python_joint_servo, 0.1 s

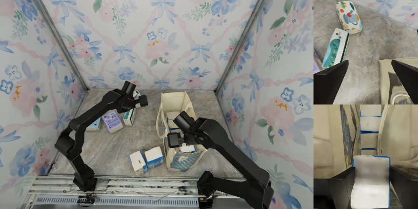R joints 47 64 79 -87 12 36, 162 -185 258, 36 7 -93, 16 -99 -2, 51. L joints -30 101 93 -47 0 -41, 399 77 206, 49 -28 -82, 9 -93 37, 86. Camera -126 -51 867, 63 1 -77, 3 -100 1
right.servo_j([0.826, 1.126, 1.382, -1.514, 0.216, 0.637])
right.gripper.move(0.051)
left.servo_j([-0.524, 1.771, 1.626, -0.819, -0.002, -0.710])
left.gripper.move(0.086)

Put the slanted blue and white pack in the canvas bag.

right.gripper.move(0.011)
left.servo_j([-0.460, 1.855, 1.568, -0.740, -0.109, -0.496])
